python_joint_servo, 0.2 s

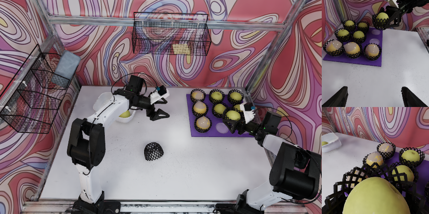R joints -22 91 45 12 -56 -22, 399 -315 154, 73 59 -33, 59 -80 -13, 89. L joints -20 111 92 -34 55 44, 399 18 215, 7 -89 -45, -99 -10 5, 79. Camera -121 54 886, 62 -2 -78, 1 -100 3
right.servo_j([-0.381, 1.596, 0.777, 0.205, -0.976, -0.381])
right.gripper.move(0.089)
left.servo_j([-0.341, 1.935, 1.611, -0.599, 0.953, 0.767])
left.gripper.move(0.079)

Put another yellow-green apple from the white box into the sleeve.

right.servo_j([-0.420, 1.616, 0.691, 0.499, -0.812, -0.152])
right.gripper.move(0.078)
left.servo_j([-0.331, 1.896, 1.606, -0.616, 0.945, 0.782])
left.gripper.move(0.080)
